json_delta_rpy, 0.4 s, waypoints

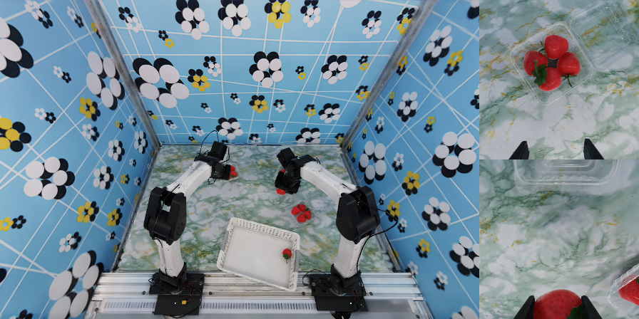R 369 -129 102, 15 11 -98, -40 -90 -16, 38. L 435 148 128, 43 -16 -89, -18 -98 9, 46. Camera -108 68 900, 64 0 -77, 1 -100 0

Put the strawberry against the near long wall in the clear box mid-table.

{"right": {"position": {"x": 109.3, "y": -28.2, "z": -15.5}, "rotation": {"roll": -3.1, "pitch": -12.6, "yaw": 5.4}, "grip": 0.29}, "left": {"position": {"x": -0.1, "y": 0.1, "z": 0.0}, "rotation": {"roll": 0.0, "pitch": 0.1, "yaw": 0.0}}}
